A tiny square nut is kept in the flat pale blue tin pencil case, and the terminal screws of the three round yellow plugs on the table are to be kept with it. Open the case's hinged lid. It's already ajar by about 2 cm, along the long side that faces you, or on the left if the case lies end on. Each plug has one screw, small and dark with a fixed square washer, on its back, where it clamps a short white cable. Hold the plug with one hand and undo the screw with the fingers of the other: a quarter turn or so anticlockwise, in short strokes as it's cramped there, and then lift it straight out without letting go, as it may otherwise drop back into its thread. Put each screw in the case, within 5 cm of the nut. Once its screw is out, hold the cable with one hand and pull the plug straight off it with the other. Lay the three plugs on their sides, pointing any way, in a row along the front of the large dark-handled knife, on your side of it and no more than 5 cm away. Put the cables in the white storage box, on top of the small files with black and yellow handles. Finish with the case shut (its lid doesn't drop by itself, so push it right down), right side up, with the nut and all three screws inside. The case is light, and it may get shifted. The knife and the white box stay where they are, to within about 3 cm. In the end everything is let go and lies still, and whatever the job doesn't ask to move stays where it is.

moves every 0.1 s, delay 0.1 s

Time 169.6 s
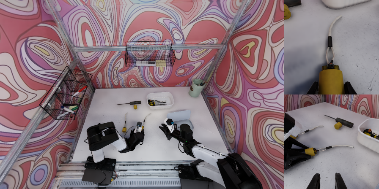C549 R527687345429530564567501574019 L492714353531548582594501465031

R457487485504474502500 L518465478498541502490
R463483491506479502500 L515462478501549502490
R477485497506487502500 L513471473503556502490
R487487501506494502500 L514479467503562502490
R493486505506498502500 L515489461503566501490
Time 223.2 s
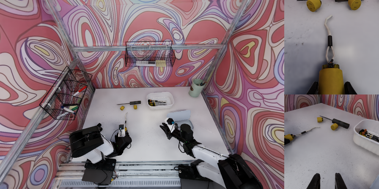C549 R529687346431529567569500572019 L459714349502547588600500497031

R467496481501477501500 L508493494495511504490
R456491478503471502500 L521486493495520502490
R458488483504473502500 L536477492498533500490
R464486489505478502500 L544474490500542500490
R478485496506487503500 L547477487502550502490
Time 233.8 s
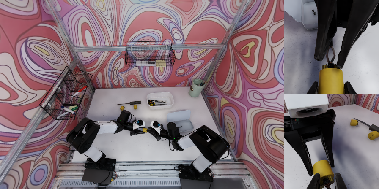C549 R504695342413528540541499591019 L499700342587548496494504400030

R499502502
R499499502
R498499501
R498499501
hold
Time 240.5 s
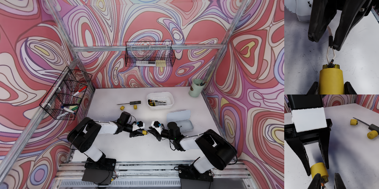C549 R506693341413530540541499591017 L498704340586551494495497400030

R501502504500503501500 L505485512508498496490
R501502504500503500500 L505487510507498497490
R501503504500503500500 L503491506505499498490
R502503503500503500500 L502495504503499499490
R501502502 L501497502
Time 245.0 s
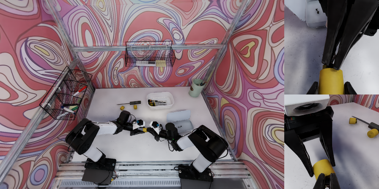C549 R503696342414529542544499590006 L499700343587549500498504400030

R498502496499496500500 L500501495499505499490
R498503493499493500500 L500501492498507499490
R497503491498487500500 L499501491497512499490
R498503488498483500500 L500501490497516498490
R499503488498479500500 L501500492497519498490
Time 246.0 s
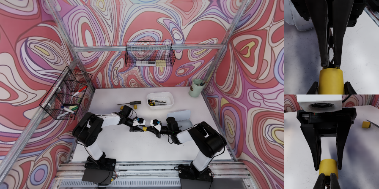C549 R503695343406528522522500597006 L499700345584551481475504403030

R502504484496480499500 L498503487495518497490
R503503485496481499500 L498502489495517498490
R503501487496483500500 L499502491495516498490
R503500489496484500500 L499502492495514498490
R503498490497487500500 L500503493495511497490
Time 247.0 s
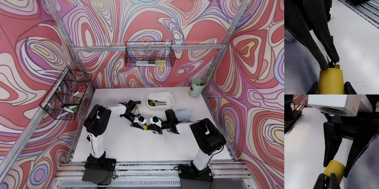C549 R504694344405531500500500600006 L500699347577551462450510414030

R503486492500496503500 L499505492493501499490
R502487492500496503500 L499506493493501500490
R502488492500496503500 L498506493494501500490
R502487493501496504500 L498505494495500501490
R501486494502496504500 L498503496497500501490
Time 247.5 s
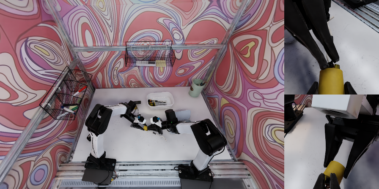C549 R504694343405532499499502600006 L501700346577549459450508414030

R501487494502496503500 L498501496
R501490496501497503500 L498501497
R502496497 L498502498
R503503497498500500507 L499502498
R503504498 L499502499
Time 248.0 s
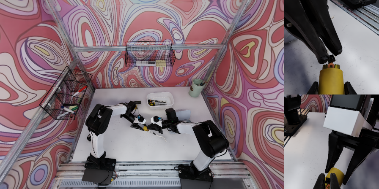C549 R504689342404528496495498600006 L500700346577548458449506414030

R502505499 L499502499
R502505499
R501504499
R501504498
R501504498
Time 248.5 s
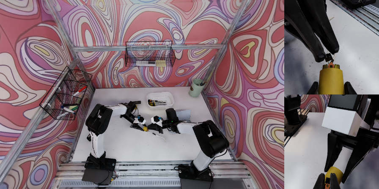C549 R504690342404528496495499600006 L500700345577548458449505414030

R501503499
hold
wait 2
R505503499498500498500
R511506496496500496500
R528511497495504490500
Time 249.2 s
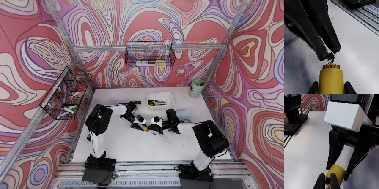C549 R505691341404529496496501600006 L500700345577548458449505414030

R542512498495508484500
R561515502496512476500
R572520503496514469500
R580523502493512465500
R583525497489509462500
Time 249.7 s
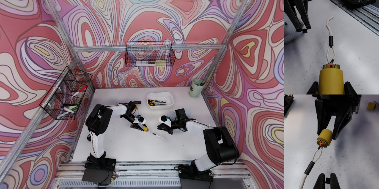C549 R526695345414550510514505599006 L500700345577548458449505414030

R583523496485504464500
R582521495482500466500
R574520498480496472500
R567519498479494478500
R547513499483494486500
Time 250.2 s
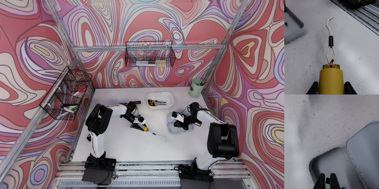C549 R558701352441580511528508596006 L500700345577548458449505414030

R531507501488496493500
R513503497492496497500
R504502494494497499500
R500502492495497500500
R500502493495498501500
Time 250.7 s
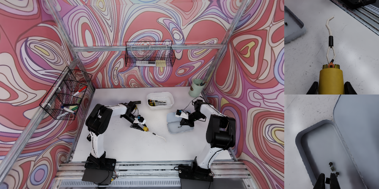C549 R568703355449586503528513595006 L500700345577548458449505414030

R500502494495498501500
R500502494495499501500
R500501496496499500500
R500500497
hold
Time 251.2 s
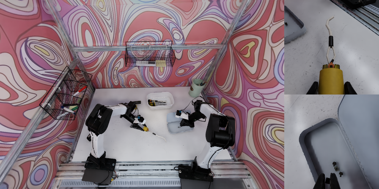C549 R568703353448586499526516595006 L500700345577548458449505414030

hold
hold
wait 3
R501503502
R503506504502500500500
R506512505
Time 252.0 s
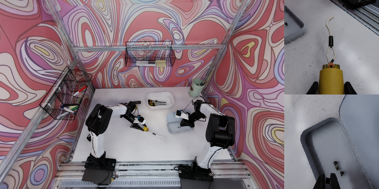C549 R568703353448586498526518595006 L500700345577548458449505414030

R509517507503500500500
R509521506
R507523505
R504521501
R502519499500500500500
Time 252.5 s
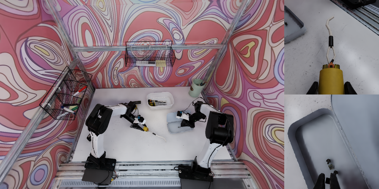C549 R571708355448586499526517595006 L500700345577548458449505414030

R500515497
R500512497
R500508496
R500506497
R500505497
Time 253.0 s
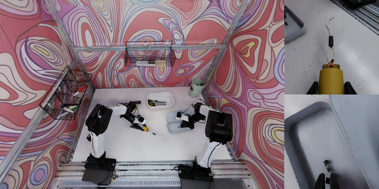C549 R571712355448586499526517595006 L500700345577548458449505414030

R500505496
R500505496
R500504497
R500502499
hold
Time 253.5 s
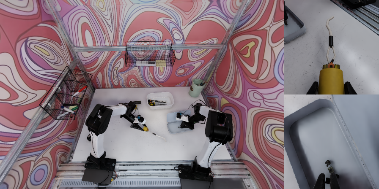C549 R571714354448586499526517595006 L500700345577548458449505414030

hold
hold
hold
R500500500499500500520
R500500500499500500520
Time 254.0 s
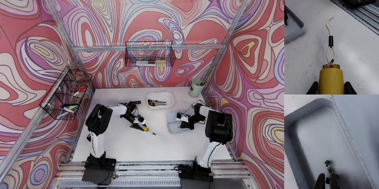C549 R571714354448586499526517595006 L500700345577548458449505414030

R500499499499500500513
R499499498
R499494496497500501500
R499488494496500501500
R497477494496502499500
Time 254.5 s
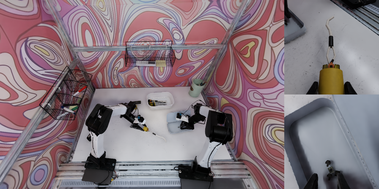C549 R571714353448586498526518595026 L500700345577548458449505414030

R496466497497503497500
R486454499500505493500
R476446501503507489500
R456446498506509487500
R445450497508512487500
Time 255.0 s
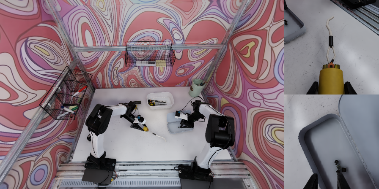C549 R567703352454589499529517594026 L500700345577548458449505414030

R435461495511516491500
R431472494513520495500
R428485491514522502500
R426491492516522508500
R433500490515520512500
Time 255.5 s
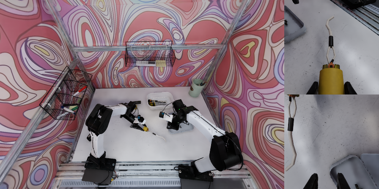C549 R538692344464593512538503593026 L500700345577548458449505414030

R438504490514517514500
R456505493510513512500
R469504494507509510500
R481495504507507509500
R487489509507505508500
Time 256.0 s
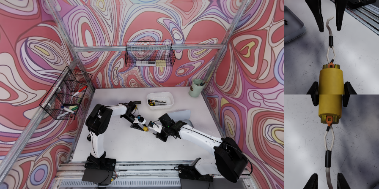C549 R521700333461590519546501589026 L500700345577548458449505414030

R488484511507503507500
R489484510507502507500
R490485509507501506500
R490485509507501506500
R492488507506501505500
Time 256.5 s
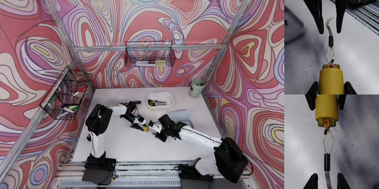C549 R520700334459588523550501587026 L500700345577548458449505414030

R494493505504500503500
R497497502
hold
hold
hold
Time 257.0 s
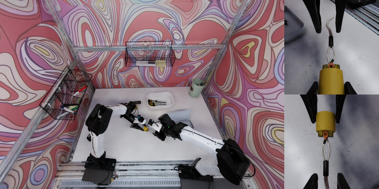C549 R518697335456586527550498587026 L500700345577548458449505414030

hold
R498503501
R495504503501500501500
R493509504
R492515505
R495518503498500499500
R497516501498500498500
R498510500
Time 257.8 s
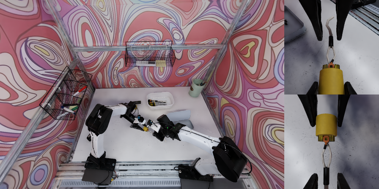C549 R516700336455585528550498587026 L500700345577548458449505414030

R499506500
R500506500
R501506500
R501506500
R501506500
R501506500
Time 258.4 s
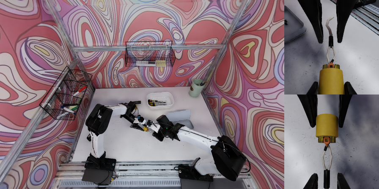C549 R516701336455585528550498587026 L500700345577548458449505414030

R501503500
hold
hold
hold
R500500500499500500474
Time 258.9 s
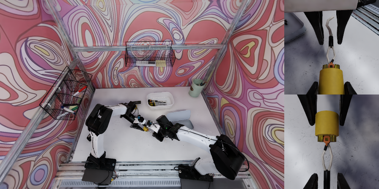C549 R516702336456586527550498587026 L500700345577548458449505414030

R500500500500500500474
R500500500500500500490
R500500500500500500494
R500500500500500500494
R500500500500500500494
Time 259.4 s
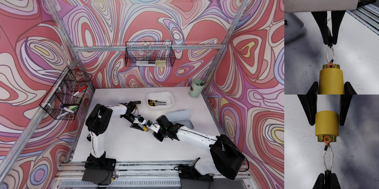C549 R516702336456586527550498587007 L500700345577548458449505414030

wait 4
L498500500500500501490
L496500500500500502490
L493499501500500504490
L490497502501500505490
L486495504502500507490
L483493507504500508490
L479491511505499509490
R503502499 L476489514507498510490
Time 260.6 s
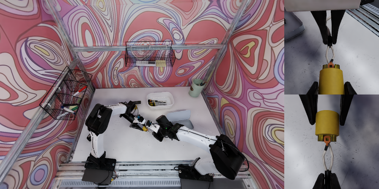C549 R514701336454585527549499587007 L499700345575550457449503414030

R504503498 L475487515508498509490
R504503497498500498494 L476485516509498509490
R502501498 L485483513508499505490
L492481510507500502490
R499499501 L496483506506500500490
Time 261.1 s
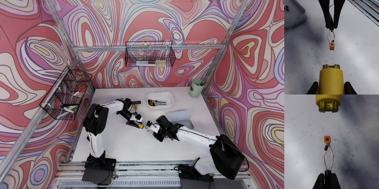C549 R516702336457586526549498587007 L492698350571559462451502413030

R498498501 L497485505505500499490
R498498501 L498486505505500499490
R498498501 L498487505505500499490
R498499500 L498487505505500499490
R498499500 L498487505505500499490
R497499500 L499488505504500499490
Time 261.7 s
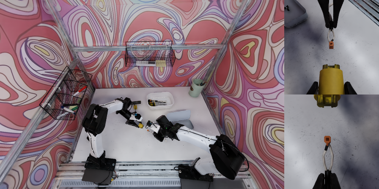C549 R516702336457586526550498587007 L491697350571559462451503413030

R498499500 L500492503503500499490
R498499501 L500497501
hold
hold
hold
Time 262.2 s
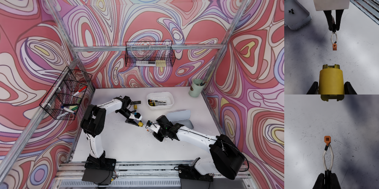C549 R515702336456586526549499587007 L491694352572560465451507413030

hold
L495505507501495507490
R500500499 L490509515502490513490
R501500500499499498494 L483509530505478521490
R501500501499498498494 L478507544508469526490
R499495513499496496494 L475504555510457526490
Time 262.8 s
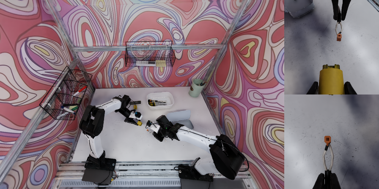C549 R515702336456586526549499587007 L489695354568567470456505410030

R496488525500494494494 L473504561512448524490
R492477547501492493494 L472504563514441516490
R491472559502489492494 L472502565516437509490
R496473568502488492494 L475499566519435500490
R501477568501486491494 L477494568523434493490
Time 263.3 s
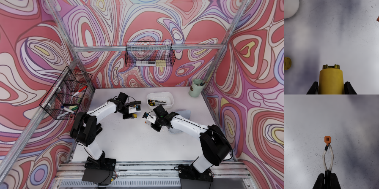C549 R512696354459588526543493590007 L477696373548586520515514402030

R509484565500485490494 L479491565526435484490
R514489564499484490494 L479486564529435478490
R524496561498483490494 L481484560531439471490
R530501559497483491494 L482481558534441467490
R538508554498483491494 L486489552532449466490
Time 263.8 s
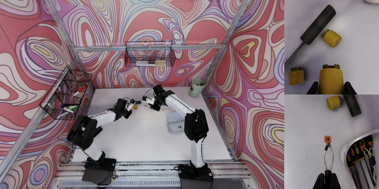C549 R515688388463589526529484594007 L467700389524572565578526443030

R542514550498484492494 L488500545528455467490
R537523541499486494494 L493511536522467473490
R529529537500489496494 L497515529518477479490
R515537522499492498494 L501514522513487485490
R503540515500495499494 L503514515509493490490
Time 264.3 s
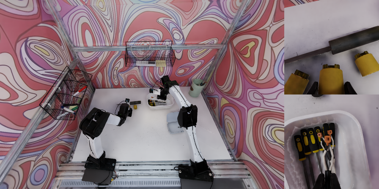C549 R530695414466590528515476596007 L463710400508555583598510484030

R498538502498497500494 L503508511508495494490
R496533501498498500494 L503506509507496495490
R497525498 L502502508507497496490
R497515497498499501494 L500504506505497497490
R497511495 L501504504504497498490
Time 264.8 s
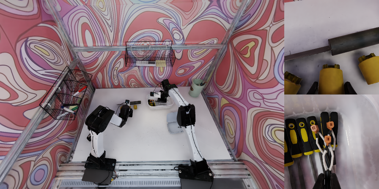C549 R532708416467591525512478597007 L463714402508552585599507487030

R497502497 L501504503503497498490
R497501497 L501504502503497498490
R497501497 L500504503503497498490
R497501496 L500504503503497498490
R498501496 L500504503503497498490
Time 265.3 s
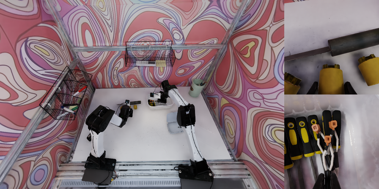C549 R532709416467591525512478597007 L463714403508551586599506487030

R498502496 L499503502502497499490
R499502497 L499503500
R499502497 L500503499
R499502498 L500503499
R499501499 L500503499
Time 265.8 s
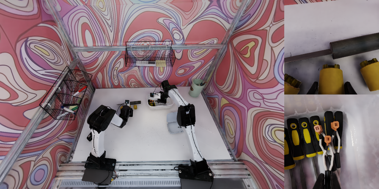C549 R531709415466591524512479597007 L463714403506548588599505490030

L500503499
L500503499
L500503498
L500503498
L500503498
L500503498
L500502498
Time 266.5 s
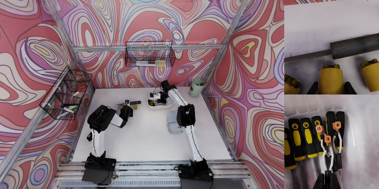C549 R531710415466591523512480597007 L463714404506548588599505491030

L500503498
R501500500500500499514 L500503498499501500514
R501500500500500499512 L500502498499501500514
R501499497499500499509 L500503498499501500513
R502499495498501499500 L501497500
R503488492497501499500 L500494498501500500500
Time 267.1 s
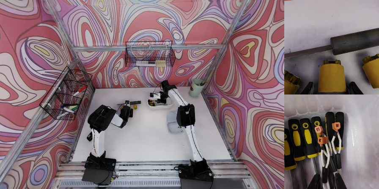C549 R531709415466591523512480597019 L463716403505550587599506491043

R503478491497500499500 L499492495500500500500
R509461491499502499500 L498486487498501500500
R515452492501503500500 L499480479497502501500
R536458490501507500500 L510471473495507499500
R553452492503511500500 L522463473495511497500
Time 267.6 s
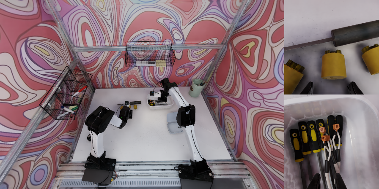C549 R532703413467592521512482598019 L462715398505554584599508489043

R578451495505516500500 L543457476493519493500
R591455501507519500500 L557458475491526491500
R595467499505520500500 L571459479488531489500
R592476497503519499500 L579456482488535487500
R583480496502517499500 L583455483489536486500
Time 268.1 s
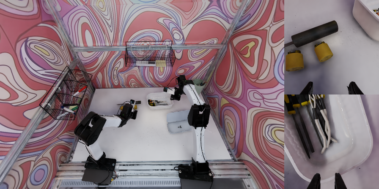C549 R562692410472592527533482593019 L480703389531562572593497463043

R576479494502516499500 L583457481489537486500
R558478494503512499500 L583464479488538486500
R543476496504509499500 L582473477486539487500
R523475498505505498500 L581479476485538488500
R511476499505502498500 L580479474485538487500
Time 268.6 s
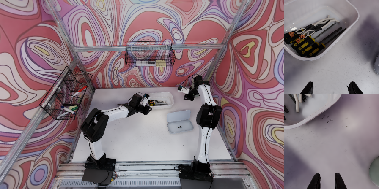C549 R588692410477592531550484585019 L513690385566563540566475430043

R504479498504501498500 L579479476485537486500
R504479498504500498500 L577480477485536485500
R504479498504500498500 L568485483488531487500
R504479498504501498500 L561489485490527488500
R504480499504501498500 L544491491496519491500
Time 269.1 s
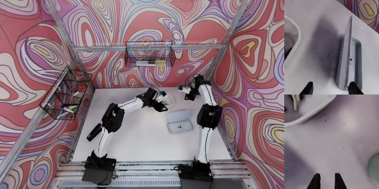C549 R589691409477592532550483585019 L544687381583556498530453417043

R504484499504501499500 L532490498500513492500
R503492499 L516489499502508494500
R502502499 L508486501503505495500
R501509500 L504486500503504496500
R501510500 L503486500503503496500
